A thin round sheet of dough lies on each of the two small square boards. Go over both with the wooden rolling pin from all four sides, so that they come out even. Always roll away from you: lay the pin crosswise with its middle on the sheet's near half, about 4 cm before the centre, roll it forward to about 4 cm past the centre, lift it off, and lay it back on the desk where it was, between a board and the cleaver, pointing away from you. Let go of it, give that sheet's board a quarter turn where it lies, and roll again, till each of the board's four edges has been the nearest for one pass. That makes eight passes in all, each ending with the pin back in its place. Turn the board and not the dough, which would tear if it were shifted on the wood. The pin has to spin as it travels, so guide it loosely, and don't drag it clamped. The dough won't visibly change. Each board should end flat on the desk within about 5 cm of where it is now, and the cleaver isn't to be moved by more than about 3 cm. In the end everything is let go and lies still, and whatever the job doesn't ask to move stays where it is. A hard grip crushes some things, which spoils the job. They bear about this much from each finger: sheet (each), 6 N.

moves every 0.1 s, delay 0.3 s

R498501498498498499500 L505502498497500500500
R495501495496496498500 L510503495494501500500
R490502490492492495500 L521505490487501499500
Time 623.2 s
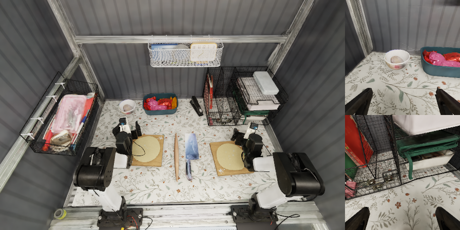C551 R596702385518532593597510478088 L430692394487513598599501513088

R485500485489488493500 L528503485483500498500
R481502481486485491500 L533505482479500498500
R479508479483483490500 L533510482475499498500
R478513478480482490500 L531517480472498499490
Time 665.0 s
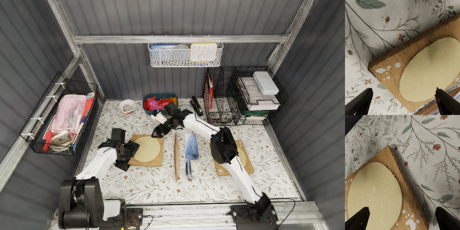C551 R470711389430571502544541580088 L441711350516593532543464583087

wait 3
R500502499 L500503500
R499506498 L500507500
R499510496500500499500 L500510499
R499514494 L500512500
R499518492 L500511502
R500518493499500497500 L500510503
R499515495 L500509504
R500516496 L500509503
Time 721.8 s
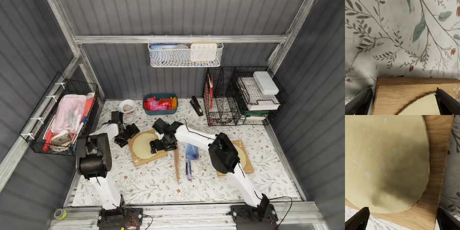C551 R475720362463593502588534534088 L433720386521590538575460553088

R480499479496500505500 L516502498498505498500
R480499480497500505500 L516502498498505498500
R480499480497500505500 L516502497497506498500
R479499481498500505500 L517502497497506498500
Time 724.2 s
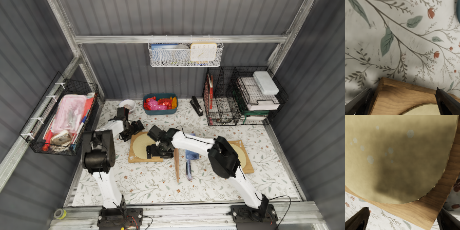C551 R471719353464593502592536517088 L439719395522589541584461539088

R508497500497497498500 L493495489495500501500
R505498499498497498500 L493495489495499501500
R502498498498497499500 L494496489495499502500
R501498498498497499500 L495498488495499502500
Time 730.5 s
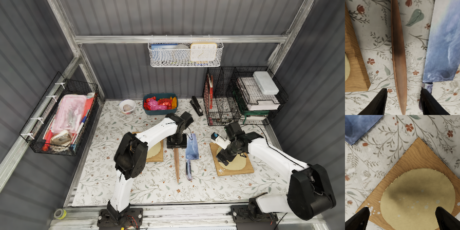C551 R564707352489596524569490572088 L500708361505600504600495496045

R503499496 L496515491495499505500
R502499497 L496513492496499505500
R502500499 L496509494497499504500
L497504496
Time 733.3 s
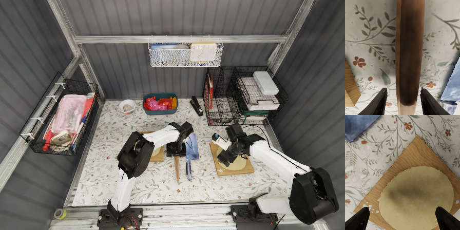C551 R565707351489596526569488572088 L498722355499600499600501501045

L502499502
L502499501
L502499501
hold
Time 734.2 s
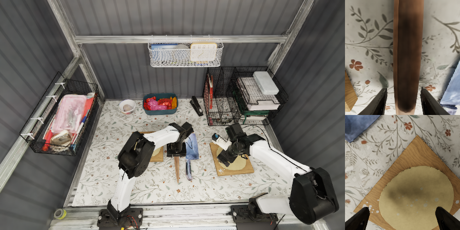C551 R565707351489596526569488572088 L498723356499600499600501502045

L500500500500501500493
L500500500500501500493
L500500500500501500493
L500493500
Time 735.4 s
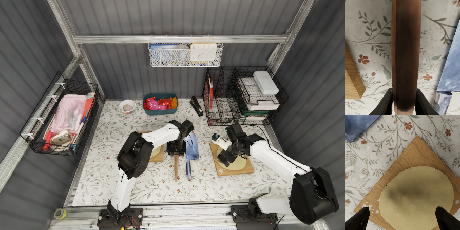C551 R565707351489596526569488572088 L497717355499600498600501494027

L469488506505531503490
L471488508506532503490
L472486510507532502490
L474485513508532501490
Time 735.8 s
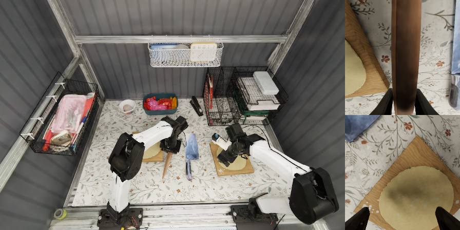C551 R565707351489596526569488572088 L489712357497600500595503469027

L474486513508532501490
L474487513507532501490
L475487513507532501490
L475487513508532501490
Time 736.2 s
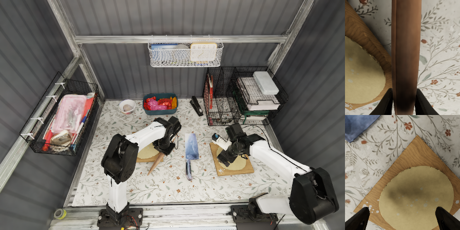C551 R565707351489596526569488572088 L479712358495600502582506443027

L475487512508533501490
L475486512508533501490
L476486513508533501490
L476489514508533501490
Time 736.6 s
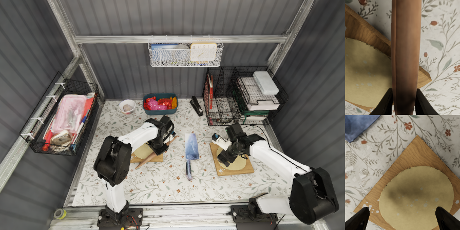C551 R565707351489596526569488572088 L471712359494600505562507422027

L476491513508533501490
L478495512508531501490
L483497512507527500490
L487497512507524500490
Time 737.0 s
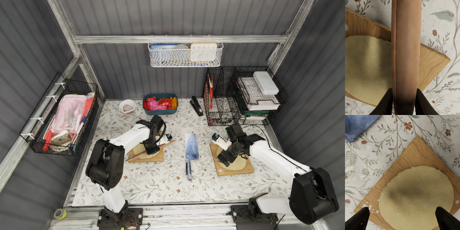C551 R565707351489596526569488572088 L463712361495600509537510408027

L493494512507517499490
L497495510507513498490
L499494510507510497490
L498495509506508497490
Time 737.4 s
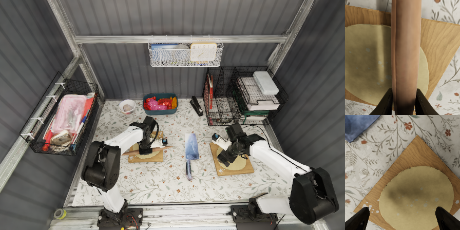C551 R565707351489596526569488572088 L456714363495599511514511402027

L498496509506507497490
L500494508505506497490
L501496507505504497490
L501498507504502497490
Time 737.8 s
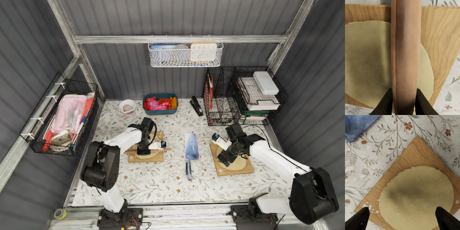C551 R565707351489596526569488572088 L455716364496599513504513401027

L501498507504501497490
L501498507504501497490
L501498507504500497490
L501498507504500497490
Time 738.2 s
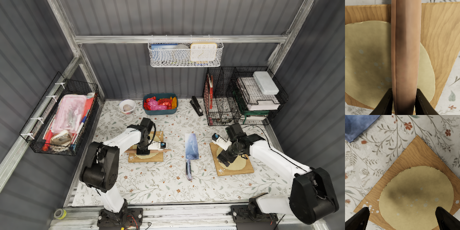C551 R565707351489596526569488572088 L454716364497599514500514401027

L501498507504500497490
L501498507503500497490
L501498507503500497490
L501498507503500497490
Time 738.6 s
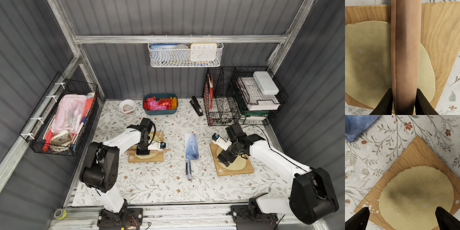C551 R565707351489596526569488572088 L454716364497599514500514401027

L501498507503500498490
L501498506503500498490
L501498506504500499490
L501498506504500499490
L501498506503500499490
L501498506
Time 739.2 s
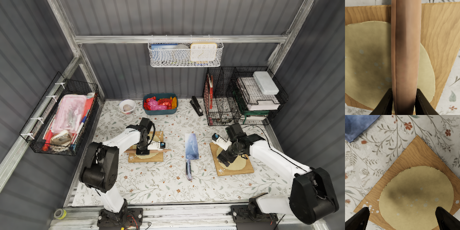C551 R565707351489596526569488572088 L454716364498599514500514401027

L501498506
L501498506503499499514
L501498506503499499508
L501498506502499499505
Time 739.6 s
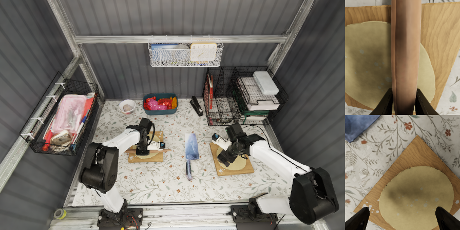C551 R565707351489596526569488572088 L454716364499599515500515401027

hold
L499499495
L499500494
L499500494
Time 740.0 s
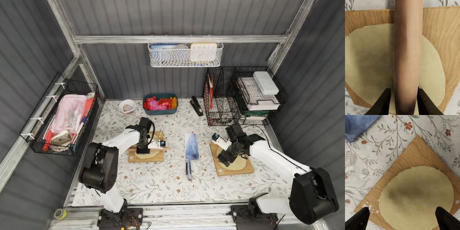C551 R565707351489596526569488572088 L455716367500598519500519402035

L500499501
L500498508
L500498521
L500500530
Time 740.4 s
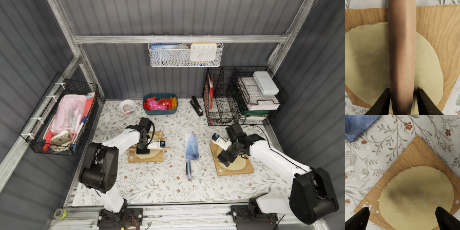C551 R565707351489596526569488572088 L455716366500598518500518402035

L500501524
L501501523
L501501520
L501501522
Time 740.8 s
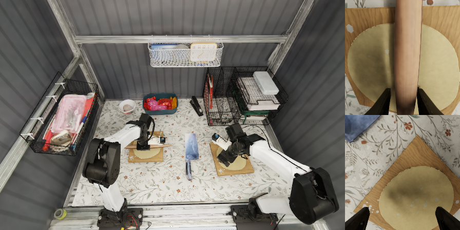C551 R565707351489596526569488572088 L454715373499599517502517402035

L501502517
L501502514
L501502510
L501502510
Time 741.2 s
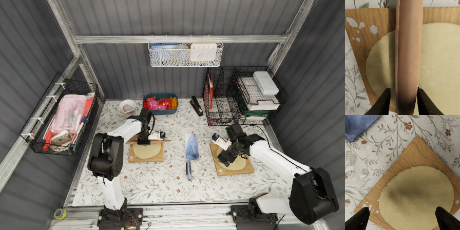C551 R565707351489596526569488572088 L454715380499598518502518402035

L501503510
L501503510
L502503508
L502503507
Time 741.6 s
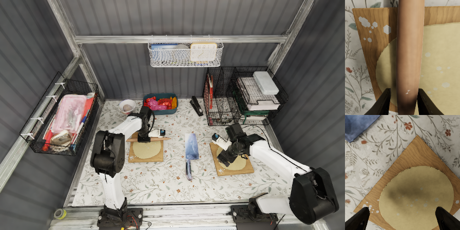C551 R565707351489596526569488572088 L454715383499598517502517402035

L502502507
L501502506
L501503505
L501503502
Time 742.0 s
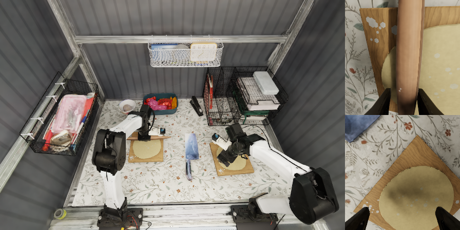C551 R565707351489596526569488572088 L454715386499599517502517401035

L502503501
L502503501
L502504501
L502503501
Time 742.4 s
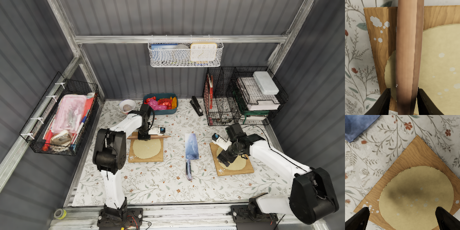C551 R565707351489596526569488572088 L454715387499598517502517402035

L502502501
hold
hold
hold
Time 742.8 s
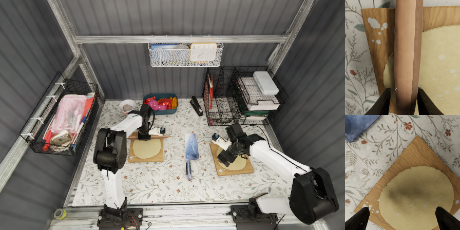C551 R565707351489596526569488572088 L454716387499599516501516401035

hold
hold
L500500500501500500484
L500500500501500500484
L500500500501500500492
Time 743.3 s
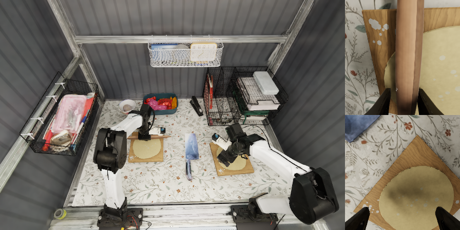C551 R565707351489596526569488572088 L455715387500599516501516401035

L500500500501500500493
L500500499501500500493
L500500499500500500493
L500497498
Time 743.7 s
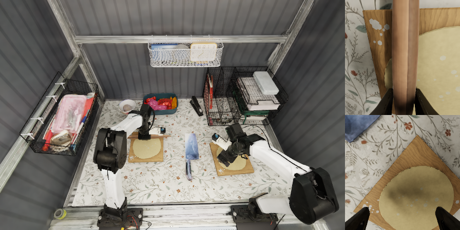C551 R565707351489596526569488572088 L455715387500599517501517401027

L500493498
L503486496500497500490
L506478494499494500490
L513475490498486499490
L519472489499480498490
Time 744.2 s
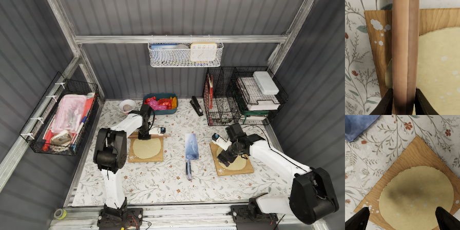C551 R565707351489596526569488572088 L455715387500599517501517401027

L523477487500474498490
L523481484499470498490
L522482485500468498490
L521482487500466498490
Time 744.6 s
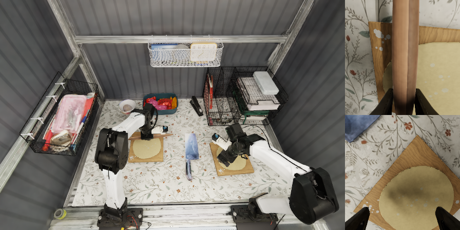C551 R565707351489596526569488572088 L459713384500599514511514402027

L521483488501466498490
L521484488500466498490
L521487487500466498490
L522488487499466499490
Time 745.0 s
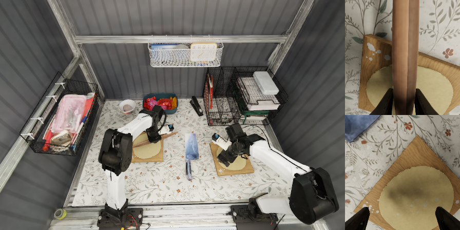C551 R565707351489596526569488572088 L468712378499600510536510407027

L522491486499466499490
L522493486498466499490
L521497486497465499490
L521499485496465499490
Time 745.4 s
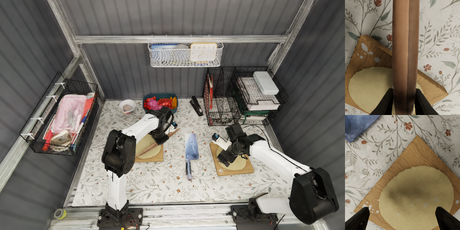C551 R565707351489596526569488572088 L476710374499600508561507421027

L522499485496466499490
L523498484497466499490
L524500484497466499490
L524503484496466499490
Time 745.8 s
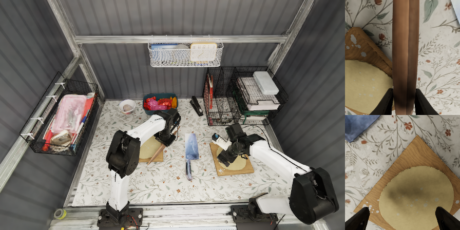C551 R565707351489596526569488572088 L483709369498600506581505442027

L522511486496468499490
L519516488497471499490
L515517491498475499490
L510518494499481500490
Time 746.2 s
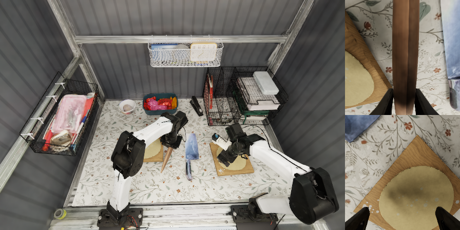C551 R565707351489596526569488572088 L492710363500600503595501467027

L506518495498485501490
L503518496498489501490
L502516496499492502490
L501514496499494502490
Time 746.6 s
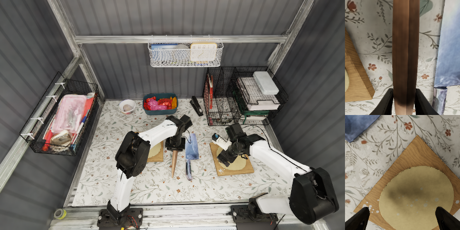C551 R565707351489596526569488572088 L497714360501600501599499488027

L501510497499495502490
L499511498499496502490
L498512497499497502490
L497513497499498503490
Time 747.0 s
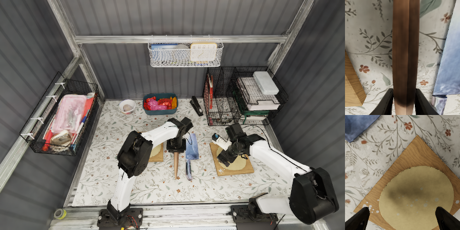C551 R565707351489596526569488572088 L499718359502600500600498494027

L497510497499498503490
L497507498499498503490
L497505497499498503490
L496505497499498503490
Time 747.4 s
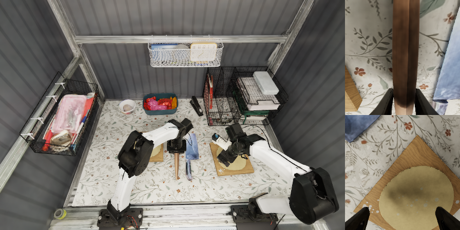C551 R565707351489596526569488572088 L499720359502600500600498496027

L496505497499499503490
L496505497499499503490
L496504497499499503490
L497503498
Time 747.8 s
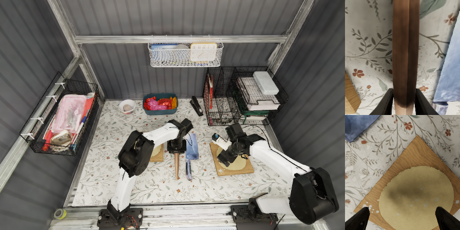C551 R565707351489596526569488572088 L499721359503600500600497496027

L497501499
L497500500
L498499501
hold
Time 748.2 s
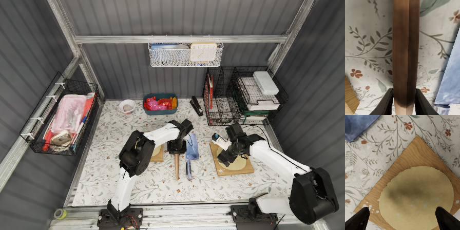C551 R565707351489596526569488572088 L499722359502600500600498497027

hold
hold
hold
hold
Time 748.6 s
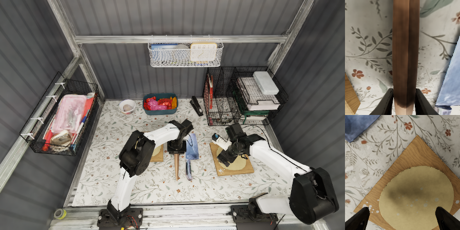C551 R565707351489596526569488572088 L499722359500600500600500497027

hold
L501499500500500499518
L501499500501500499518
L501499500501500499514
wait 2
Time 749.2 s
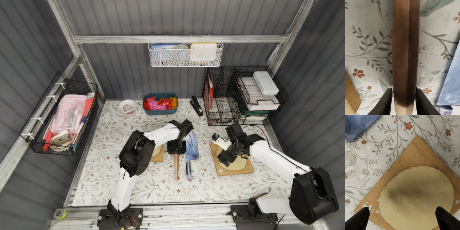C551 R565707351489596526569488572088 L499722359500600500600500497037

hold
L501493500
L501486501
R498500501 L500473501
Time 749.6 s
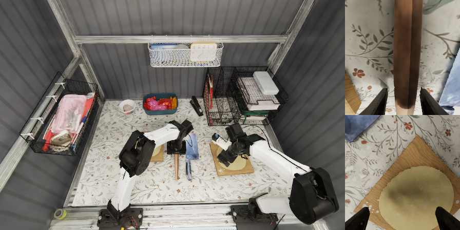C551 R565707351489596526569488572088 L498722358500600499600500497044

R496500501 L500459502501499499500
R482500507499498503500 L493450503503494497500
R470500514499497507500 L485447501504490495500
R470498515499498507500 L483459498503490496500
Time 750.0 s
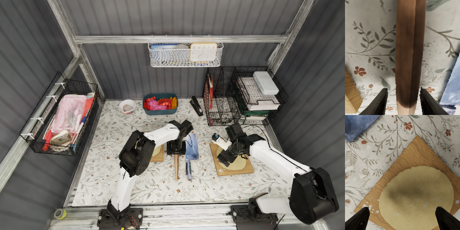C551 R565707351489596526569488572088 L498721358499600498600501497044

R463493521502498510500 L478474498502488496500
R459490523503499511500 L475489497500487497500
R451491526502498513500 L473494496500485496500
R462492521502499510500 L483492500502488495500
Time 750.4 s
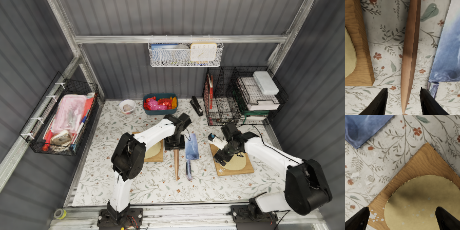C551 R560709352486597522567493574088 L496707359503600504600497504044

R461493520502499511500 L486490502504488493509
R459492520501498511500 L486491503505487492509
R451492524501497513500 L480493502504485492505
R461492520501498511500 L486493504504488493500
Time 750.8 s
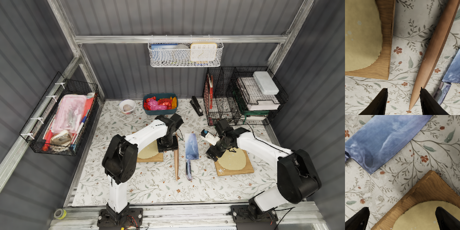C551 R549709358478595521566498575088 L487707356502600502599497516046

R460492519501498511500 L487492505505488493511
R458492519501498511500 L487493505505488493511
R449492523501497513500 L481494503505485492506
R460493518501498511500 L486493505504488493500
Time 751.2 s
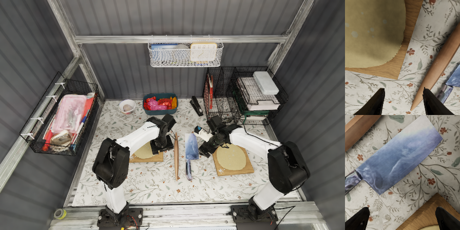C551 R539709363470593519564505577088 L481706355505600505596493529055

R460493518501498511500 L486493505505488493510
R458492519501498512500 L486494505505488493510
R449492523501497513500 L480495502505486493505
R459493517501498511500 L486493504504489494500
